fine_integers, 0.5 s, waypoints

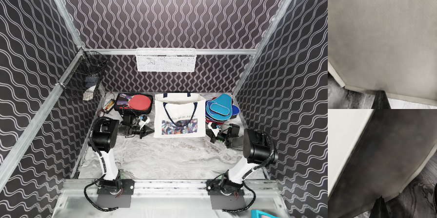R 336 -238 55, 55 77 -32, 83 -56 7, 0. L 334 118 47, 11 -94 -31, -89 -23 40, 0. Camera -123 38 883, 62 0 -79, 0 -100 0
33553,-23775,5466,-19248,-10801,-14392,0,33430,11758,4667,17245,-9707,8450,0

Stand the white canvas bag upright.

30814,-21674,2775,-18680,-10107,-12617,0,35128,11821,3762,17060,-10777,9206,0
